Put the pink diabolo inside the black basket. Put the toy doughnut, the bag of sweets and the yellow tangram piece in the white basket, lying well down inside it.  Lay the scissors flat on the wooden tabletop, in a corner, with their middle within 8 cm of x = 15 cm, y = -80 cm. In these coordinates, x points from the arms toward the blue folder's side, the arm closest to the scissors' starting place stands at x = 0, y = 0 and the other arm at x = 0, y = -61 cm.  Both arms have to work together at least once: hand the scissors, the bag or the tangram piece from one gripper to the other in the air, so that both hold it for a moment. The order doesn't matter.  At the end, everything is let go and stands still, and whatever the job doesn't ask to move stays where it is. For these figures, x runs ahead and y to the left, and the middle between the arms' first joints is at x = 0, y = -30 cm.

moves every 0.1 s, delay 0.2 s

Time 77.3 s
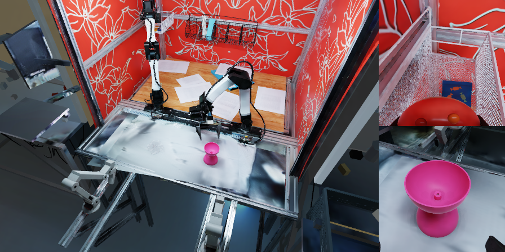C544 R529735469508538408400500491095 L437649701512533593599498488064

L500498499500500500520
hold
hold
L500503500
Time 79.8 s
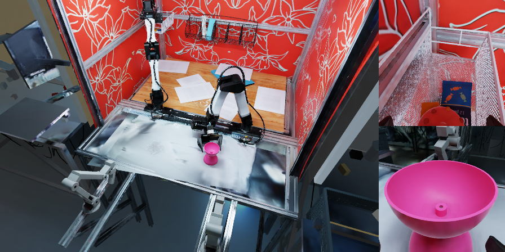C544 R531746456508514401400503492095 L437648701512534593599498488085

R493502482
R492503482500502503500
R491503484501503503500
R490504485501504504500
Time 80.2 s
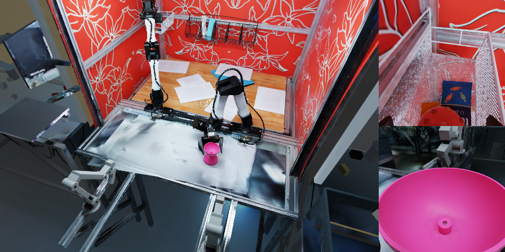C544 R532746451511512401401504490095 L437648701512534593599498488085

R490503488501504504500
R491504490501504504500
R491504494501504503500
R492505496501504503500
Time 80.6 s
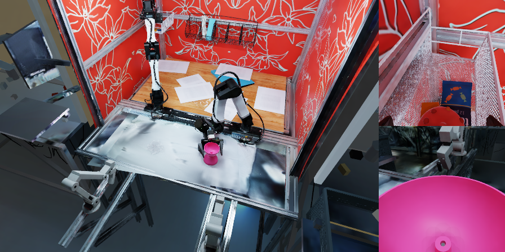C544 R532746447511511401401504489095 L437648701512534593599498488085

R493506497502504502500
R494506498502504502500
R494506498502503502500
R494506498502503502500
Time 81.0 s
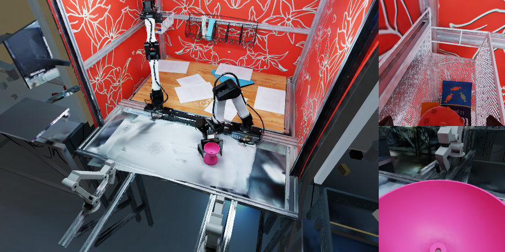C544 R531745446510511401401503490095 L437648701512534593599498488085

R495505498501503502500
R496504498501502502500
R497501499
hold
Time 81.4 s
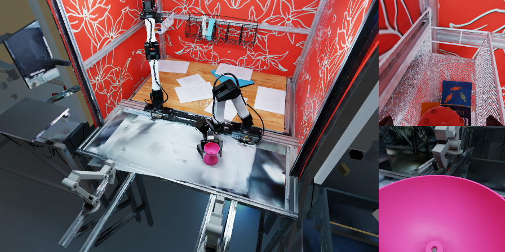C544 R530747446508512401400502492095 L437648701512534593599498488085

hold
hold
hold
R500499500499500501460
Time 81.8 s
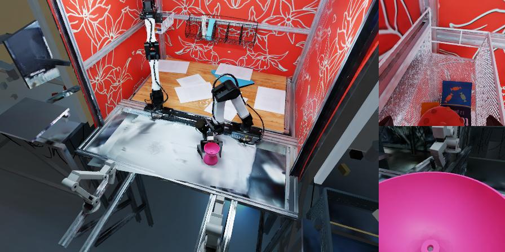C544 R530747446507513401400502493095 L437648701512534593599498488085

R500499500499500501460
R500499500500500501460
R501501500500499499460
R501502501500499498460
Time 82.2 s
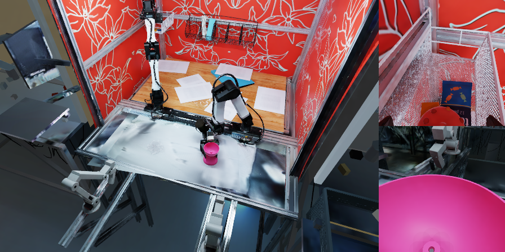C544 R529747446507512401400500493054 L437648701512534593599498488085

R501502501500500498460
R501502500500500498460
R501502500
R501501500
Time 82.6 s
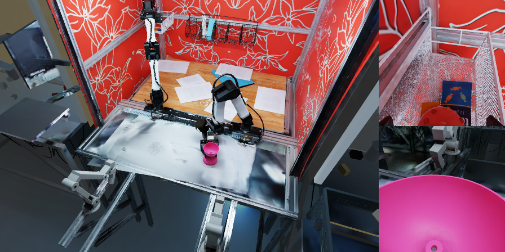C544 R529747446507512401400500493052 L437648701512534593599498488085

R501501501
R501501501
R501501500
R501501500
R501501501
hold
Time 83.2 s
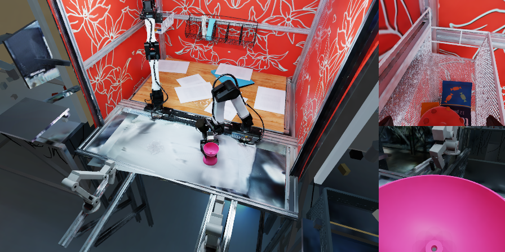C544 R529747446507512401400500493052 L437648701512534593599498488085

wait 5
R502499500 L499499496
R501496500 L499498491
R501492500 L499497483
R501487500 L499493475
R499480501 L498494465
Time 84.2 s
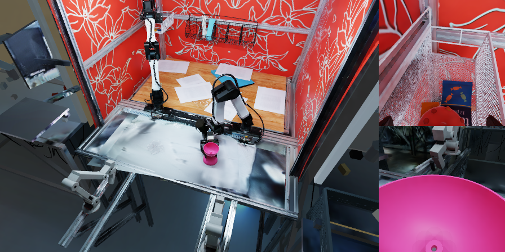C544 R530747446507512401400501493052 L437649700512534593599499488085

R497473501 L496494460
R489466505499504505490 L496502453498500501500
R484462508499507506490 L497508450496501501500
R474460517499512506490 L497524448490501502494
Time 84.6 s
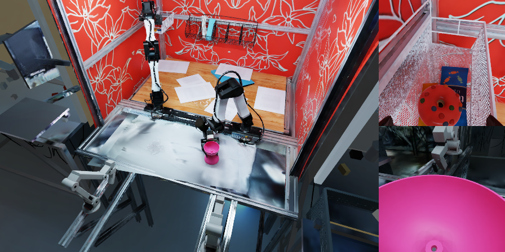C544 R531742446508513401400507493052 L436649688511536593599498489085

R467460523500516505490 L497538448485502503494
R459460532500522504490 L498558447477502503491
R454459538500525504490 L498574446471502504494
R448459548500530505490 L499589445464502504491
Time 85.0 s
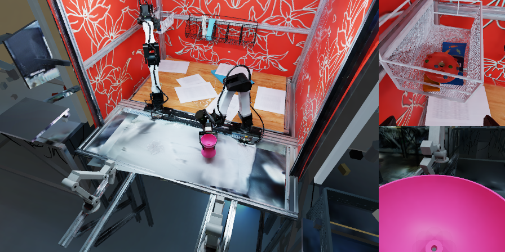C544 R525734452497512401400505504052 L435653674510542590599500489079

R444459556501533505490 L498596443461501504494
R442458564501536506490 L497599441458501505491
R442457570502538507490 L497600438457500505493
R448456575502538507490 L497597436457500505490
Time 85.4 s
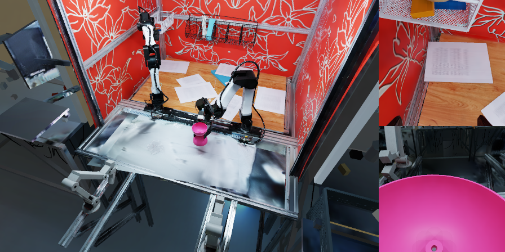C544 R511726468468514406406507533052 L435675660509567573599501487068

R452455579502538507490 L498595434457500505493
R459453583502538508490 L499588435460500505492
R465452586503538508490 L500582437462500505495
R473451588504538508490 L501570443466501504494
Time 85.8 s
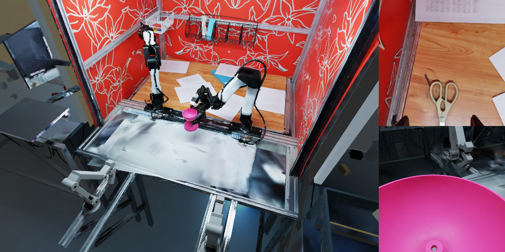C544 R497719491435515425425507566052 L434703644505590542599500487056

R478449590505537509490 L502561449469501503500
R486448592505537509490 L502551456472501502495
R492448593506537509490 L503548459474501501500
R501447593506537508490 L503534466480501501500
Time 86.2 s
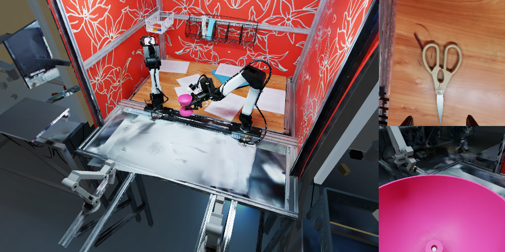C544 R490712518413517454455507589052 L433721632502598517599500487049

R507444592507536509490 L503522472485500500500
R515443592508536509490 L503513478488500500500
R520442591508536509490 L504512479489500500500
R528441588509536508490 L504512478489500499500
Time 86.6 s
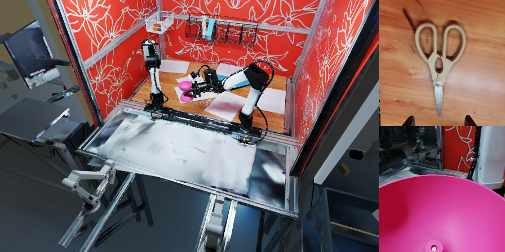C544 R491706547403519488490507599052 L433728628501600507599500486046

R533439586510535508490 L504512478489500499500
R541437584510535508490 L504510480490500499500
R546437582511535508490 L503507485492500499500
R552437577511535507490 L502504490494500500500
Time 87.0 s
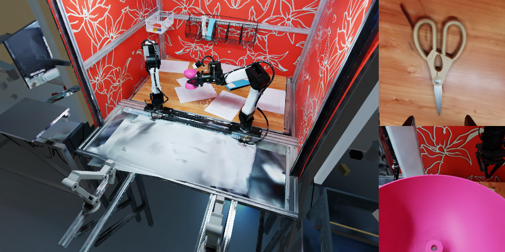C544 R499700574405521522524506597052 L434730626501600504599500486046

R556437574512534507490 L501502494497500500500
R562437569512534506490 L500501497
R566437567512534505490
R570439562512534505490
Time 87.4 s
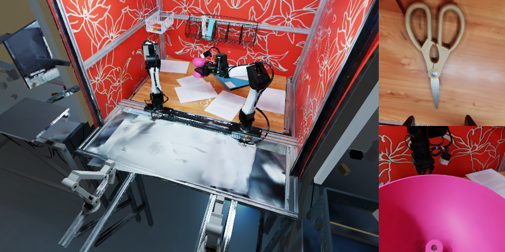C544 R515693597418521553555505584052 L434731623501600498599499485046

R573440559512534504490
R578444553511533503490
R581444549511533503490
R585443543511533502490
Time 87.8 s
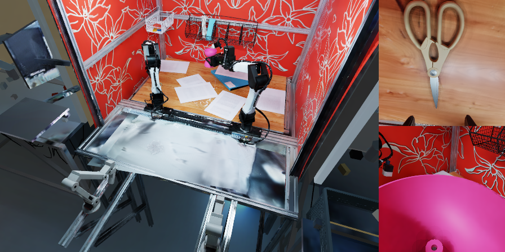C544 R536685617439520576578503562051 L434731623501600498599499485046

R586441538512533502490
R587441532512532501490
R588441527513532501490
R582443521513529500490
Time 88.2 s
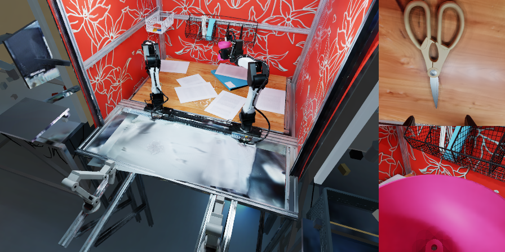C544 R562679631466521592594501535051 L434731623501600498599499485046

R577444516513527500490
R566446510513524499490
R559447507513521499490
R549449503513518499490
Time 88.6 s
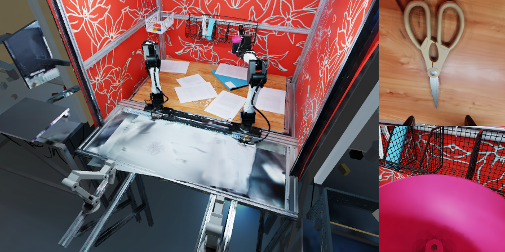C544 R586673638492521597600500508051 L434731623501600498599499485046

R544449502513516499490
R530452499513512499490
R519454498514508499490
R511456497514506498490
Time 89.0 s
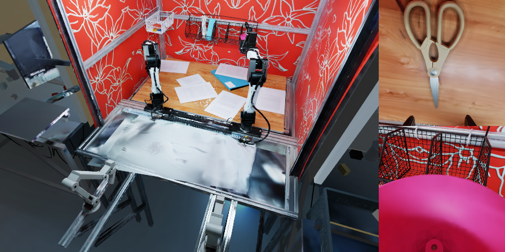C544 R600671641506522597600499494051 L434731623501600498599499485046

R508455497514505498490
R508455497514505498490
R508455497514505498490
R507458497513504499490
